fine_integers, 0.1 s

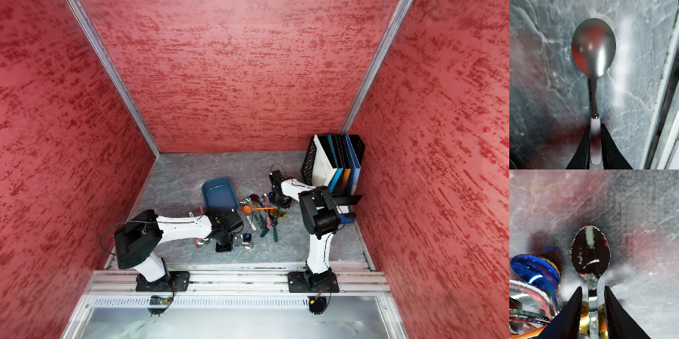R 359 -200 17, 16 -6 -99, -37 -93 0, 29. L 147 51 16, 1 -15 -99, -100 -3 0, 12. Camera -131 -58 901, 64 -1 -77, 0 -100 1
35920,-19969,1657,30422,-5838,2613,2864,14737,5108,1553,21752,-21163,1697,1154

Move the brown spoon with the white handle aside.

35924,-19968,1657,30422,-5838,2615,2417,14729,5147,1531,21778,-21202,1691,0
